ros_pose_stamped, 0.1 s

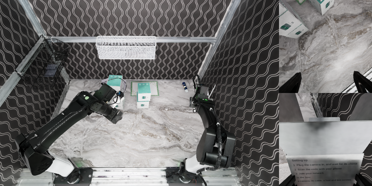R 383 -458 167, 51 -48 -71, -35 -87 35, 81. L 269 84 234, 32 -26 -91, -64 -77 0, 92. Camera -123 -47 895, 63 -1 -78, -1 -100 1
right_pose: {position: {x: 0.3835, y: -0.4583, z: 0.1675}, orientation: {x: 0.918, y: -0.114, z: 0.304, w: 0.226}}
right_gripper: {position: 0.0811}
left_pose: {position: {x: 0.2687, y: 0.0840, z: 0.2342}, orientation: {x: 0.920, y: -0.330, z: 0.197, w: 0.069}}
left_gripper: {position: 0.0918}

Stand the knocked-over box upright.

right_pose: {position: {x: 0.4189, y: -0.4401, z: 0.2135}, orientation: {x: 0.834, y: -0.174, z: 0.442, w: 0.280}}
right_gripper: {position: 0.0761}
left_pose: {position: {x: 0.2686, y: 0.0840, z: 0.2343}, orientation: {x: 0.920, y: -0.330, z: 0.197, w: 0.069}}
left_gripper: {position: 0.0924}
